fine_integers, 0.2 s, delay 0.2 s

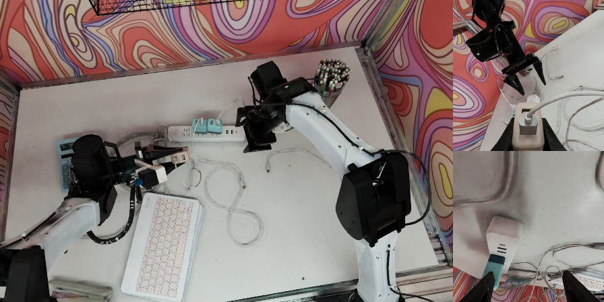R 449 -97 71, 4 44 -90, -99 -11 -10, 73. L 389 71 154, 17 -98 -13, -79 -5 -61, 26. Camera 149 -10 792, 35 -5 -94, -15 -99 0
44901,-9656,7114,-20674,18012,3754,7331,38947,7094,15401,10584,-17699,16807,2601

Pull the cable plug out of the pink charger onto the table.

35204,-3673,20030,-19303,12568,1252,7398,38201,7418,17535,9784,-19551,19718,0
